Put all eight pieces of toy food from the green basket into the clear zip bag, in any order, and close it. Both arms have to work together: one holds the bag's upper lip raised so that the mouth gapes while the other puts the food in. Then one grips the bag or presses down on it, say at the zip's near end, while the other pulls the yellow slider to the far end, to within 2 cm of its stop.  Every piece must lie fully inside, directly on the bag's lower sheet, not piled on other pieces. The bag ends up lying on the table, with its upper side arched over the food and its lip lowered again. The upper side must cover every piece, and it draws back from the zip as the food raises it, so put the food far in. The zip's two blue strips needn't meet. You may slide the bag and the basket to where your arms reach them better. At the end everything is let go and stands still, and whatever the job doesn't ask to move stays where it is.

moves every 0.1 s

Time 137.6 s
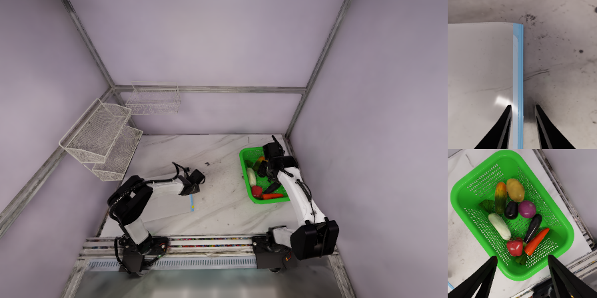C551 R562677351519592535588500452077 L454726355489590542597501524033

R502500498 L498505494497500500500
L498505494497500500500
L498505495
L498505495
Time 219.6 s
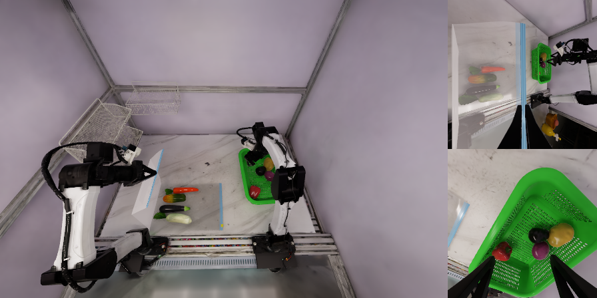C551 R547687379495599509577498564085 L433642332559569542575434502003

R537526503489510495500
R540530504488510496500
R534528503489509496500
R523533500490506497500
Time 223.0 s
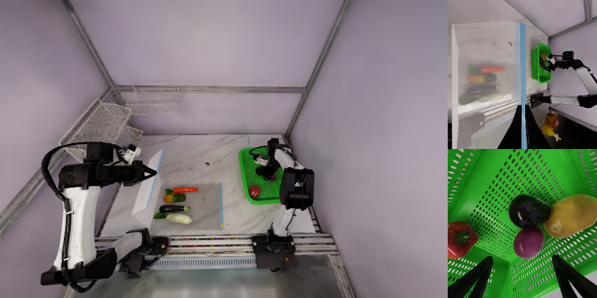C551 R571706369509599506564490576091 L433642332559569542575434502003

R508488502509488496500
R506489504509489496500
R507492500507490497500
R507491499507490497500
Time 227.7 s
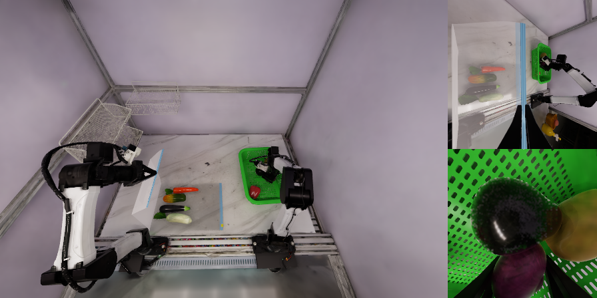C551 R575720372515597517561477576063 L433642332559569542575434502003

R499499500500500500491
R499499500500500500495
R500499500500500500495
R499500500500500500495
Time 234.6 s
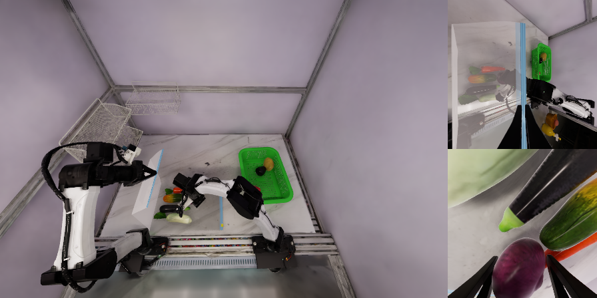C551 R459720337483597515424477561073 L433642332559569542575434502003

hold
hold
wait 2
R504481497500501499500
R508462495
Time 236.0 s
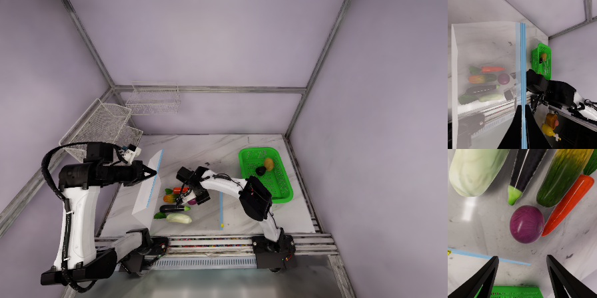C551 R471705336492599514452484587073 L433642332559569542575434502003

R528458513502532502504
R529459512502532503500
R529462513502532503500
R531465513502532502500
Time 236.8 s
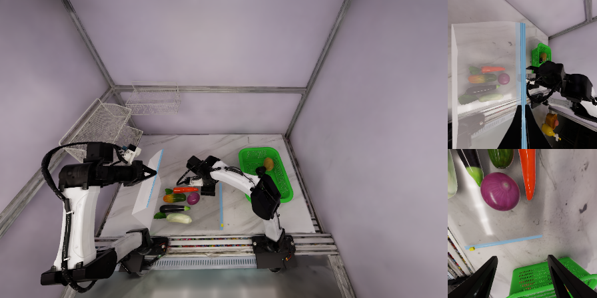C551 R485695343499599514507486599077 L433642332559569542575434502003

R534480514503531503505
R535484514502531502505
R535486514502531502500
R534485514503531502500
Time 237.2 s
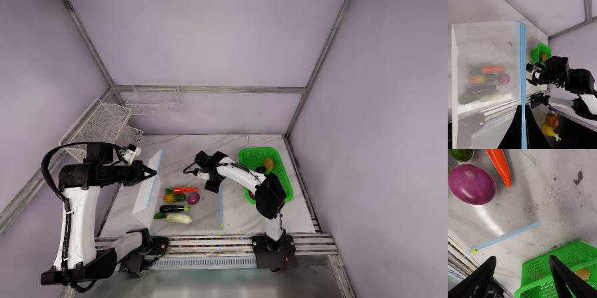C551 R494695347502599513534488593081 L433642332559569542575434502003

R533485512503529502500
R529484511503526502500
R525485509503522502500
R519485506503516501500
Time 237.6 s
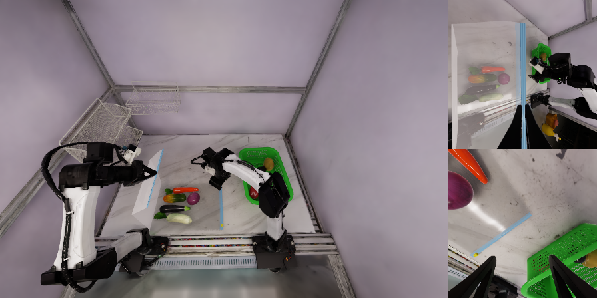C551 R500695351504599512555488583081 L433642332559569542575434502003

R517486504503514501500
R516485504503512501500
R517485504503512501500
R518485505503512501500
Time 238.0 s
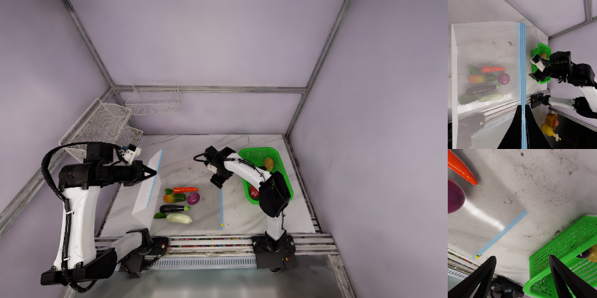C551 R503695352504599511562489577081 L433642332559569542575434502003

R517485504503512501500
R517485503503512501500
R514485502503510501500
R512485500503507501500
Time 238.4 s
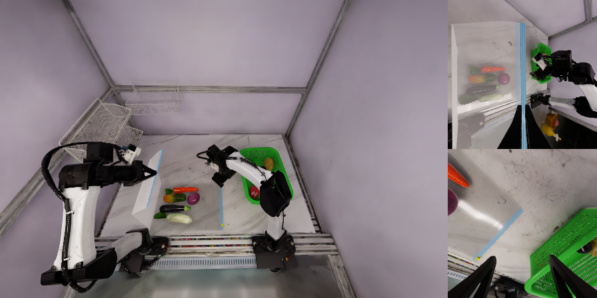C551 R505695353505599511568489572081 L433642332559569542575434502003

R509485500504505501500
R508485499504504501500
R508485500504503501500
R507485500504503501500
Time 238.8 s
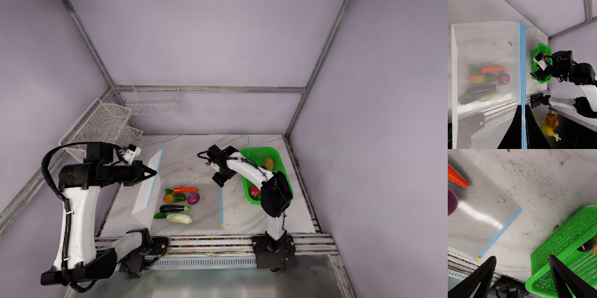C551 R506694353504599511570489571081 L433642332559569542575434502003

R507487501503503501500
R506492501
R504498501
R502501501
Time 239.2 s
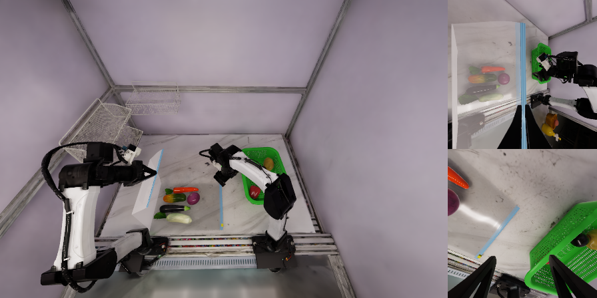C551 R508691353504599513572488569081 L433642332559569542575434502003

hold
hold
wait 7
R507501505500507500500
R516501509500515501500
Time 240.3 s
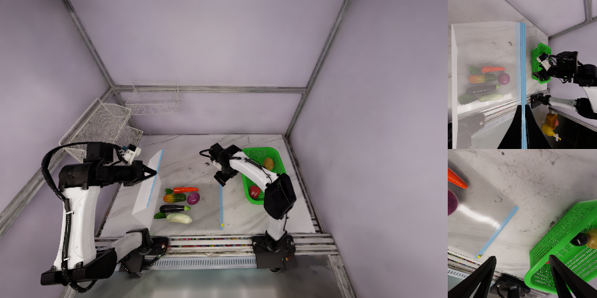C551 R509691353505599513573488567081 L433642332559569542575434502003

R523501513499522502505
R526502513499526502505
R525502510498527502500
R523502508498527502500
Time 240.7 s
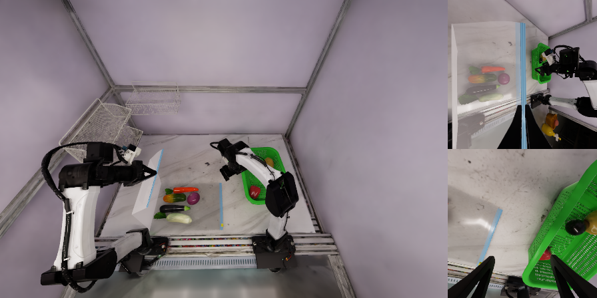C551 R518691359507599512588489546086 L433642332559569542575434502003

R522502508499527503500
R523502509499527503500
R522502509500527503500
R522503509500527503500
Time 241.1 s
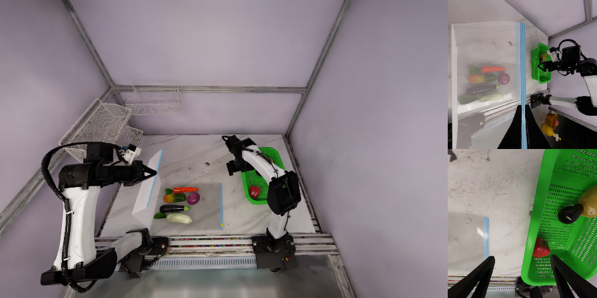C551 R526691363508599511597490520086 L433642332559569542575434502003

R521503509500527503500
R522503510500527503500
R522503510501528503500
R522503511501528503500
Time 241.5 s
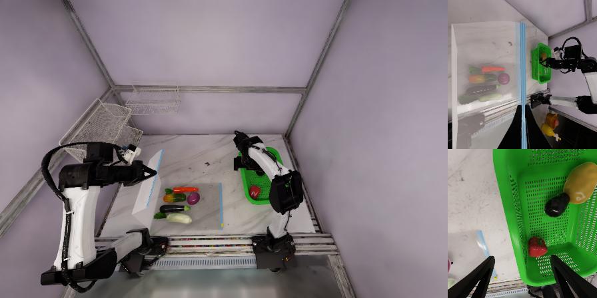C551 R535691366509599510599491492086 L433642332559569542575434502003

R521504512501527503500
R521504513501527503500
R521504514501527503500
R521504514501528503500
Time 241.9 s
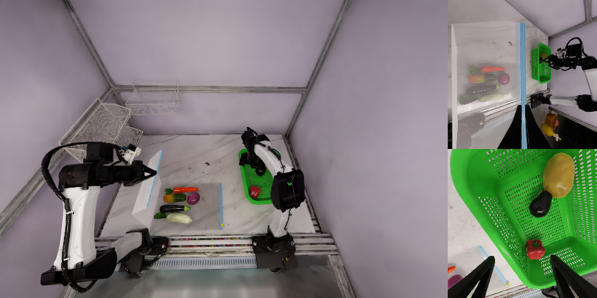C551 R543691370510599509594493465086 L433642332559569542575434502003

R521503514501528503500
R521504513501528503500
R521504513501527503500
R521505513501527503500
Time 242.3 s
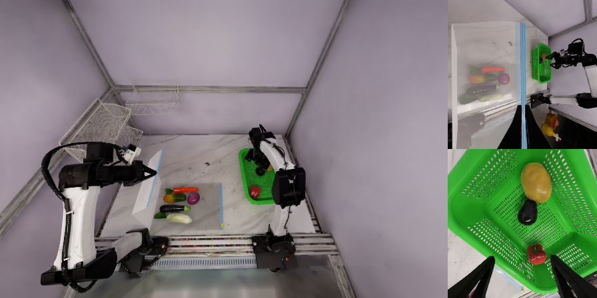C551 R552691374511599509580496441086 L433642332559569542575434502003

R522510513500527503500
R522515514500527503500
R514513509500520503500
R507518507500513502500
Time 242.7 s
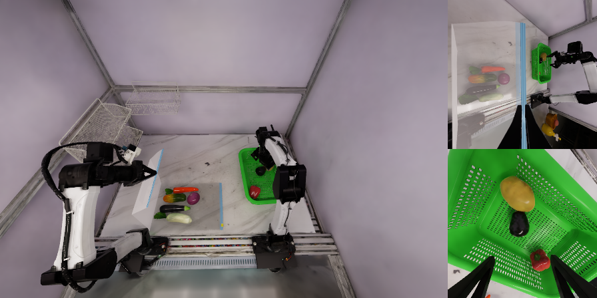C551 R559694377512599506564496423086 L433642332559569542575434502003

R501519506501507502500
R500524506501505502500
R501526504500504502500
R501524505500503502500
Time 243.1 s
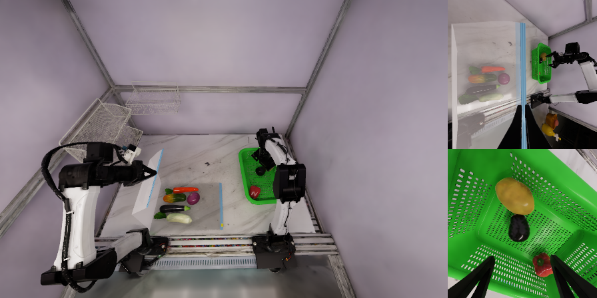C551 R560698378512599506560497420086 L433642332559569542575434502003

R500520506500503502500
R499518505
R499518503
R500519502
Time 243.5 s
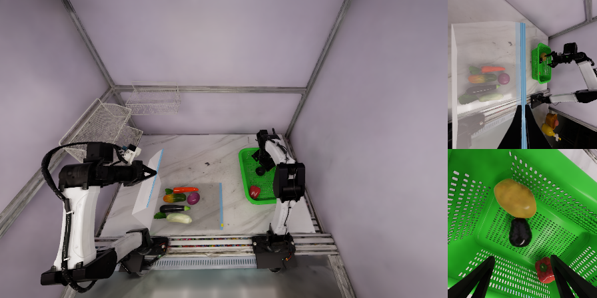C551 R561701379512599507559498419086 L433642332559569542575434502003

R500519502499502502500
R499516502
R498513501
R497511500
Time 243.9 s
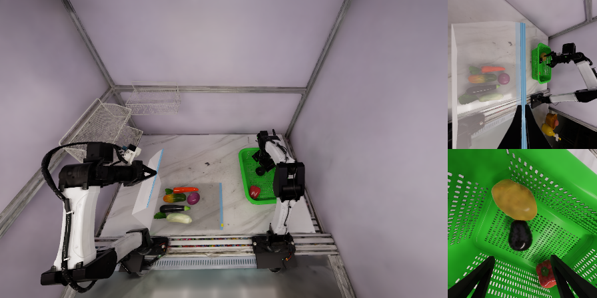C551 R562703380512599507558499418086 L433642332559569542575434502003

R497510500
R498509499
R499505500
R499502499
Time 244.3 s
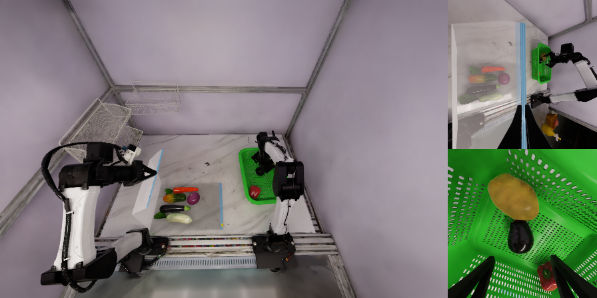C551 R561706379511599506557499418086 L433642332559569542575434502003

hold
hold
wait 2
R499510501500495499500
R498519503500489499500
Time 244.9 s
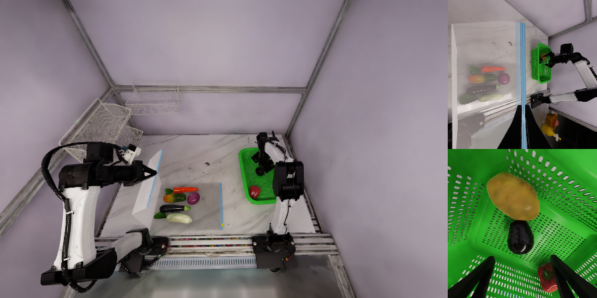C551 R561707379510599506558499418086 L433642332559569542575434502003

R498518503500490499500
R499519506500491500500
R499518507501494500500
R500518506501496500500
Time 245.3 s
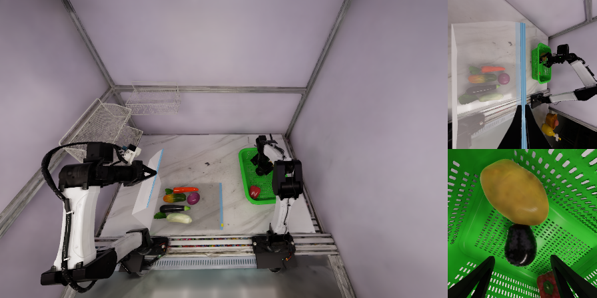C551 R561713379510599505563498422086 L433642332559569542575434502003

R500514504501497500500
R500511505501497500500
R501509505501497500500
R501510504
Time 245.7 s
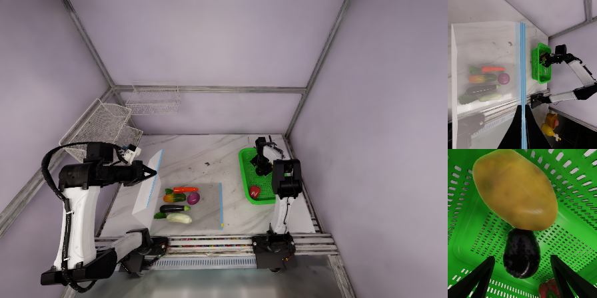C551 R561717380510599506563498422086 L433642332559569542575434502003

R501512503
R501512502
R501511503
R501508502
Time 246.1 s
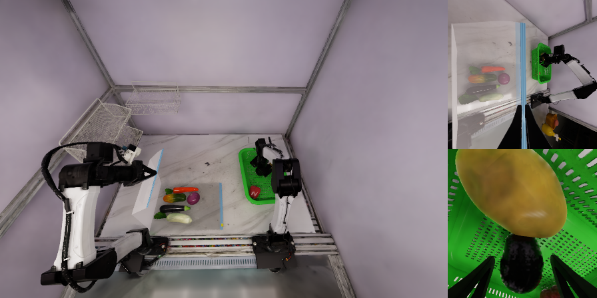C551 R561720380510599506563498423086 L433642332559569542575434502003

R501505502501498500495
R500503502501498500495
R500502501500498500491
R500501502500498500491
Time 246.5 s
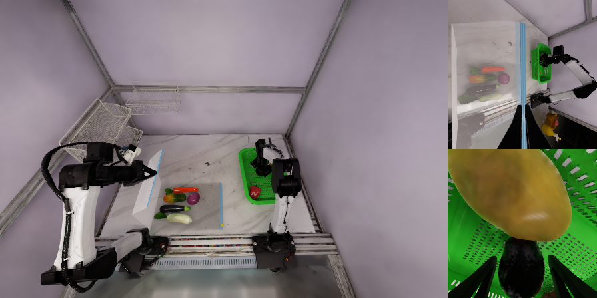C551 R561721380510599506563499423077 L433642332559569542575434502003

R500500502500498500491
R500500501500498500491
R500500501500499500491
R500500501500499500491
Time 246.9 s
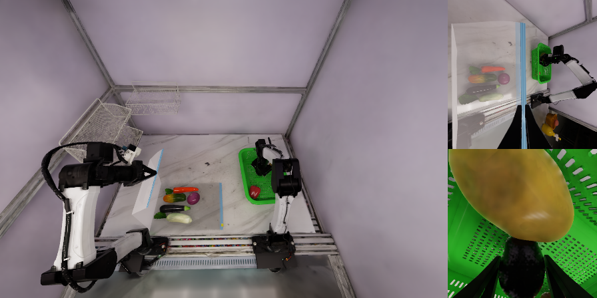C551 R561721380510599506565498424063 L433642332559569542575434502003

R500500501500500500491
R500500501500500500491
R500499501501500500491
R500499501501500500491
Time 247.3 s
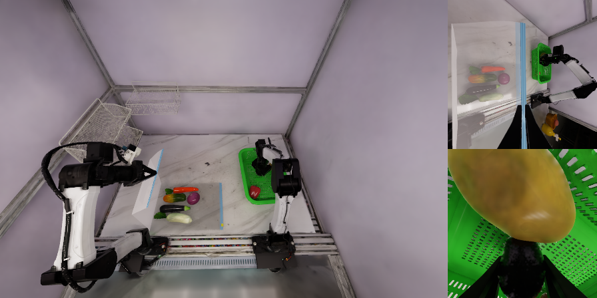C551 R561721380510599506565498424056 L433642332559569542575434502003

R500499501501500500491
R500499501501500500491
R500499501501500500495
R500499501501500500495
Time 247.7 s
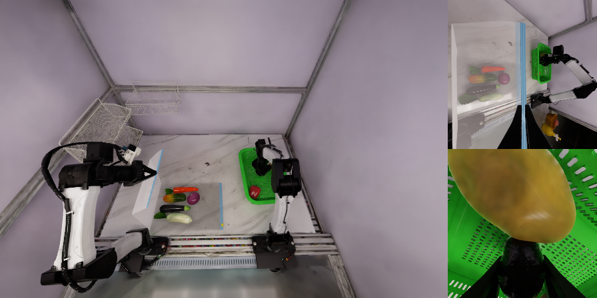C551 R561721381510599506565498424055 L433642332559569542575434502003

R500499501501500500495
R500499501500500500506
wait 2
R500486500
R500472500
